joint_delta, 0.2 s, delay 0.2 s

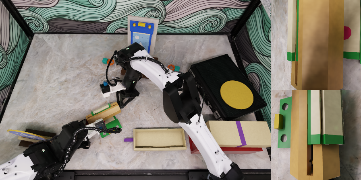R joints 37 154 139 -92 -37 -81, 299 49 39, -54 34 -77, 81 46 -37, 24. L joints -46 57 10 -4 -27 33, 210 190 39, 72 -10 -69, -66 -39 -64, 24. Camera 11 -5 708, 47 -1 -88, 0 -100 1

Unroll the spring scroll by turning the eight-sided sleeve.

R500497491485508496520 L500497494503500500476
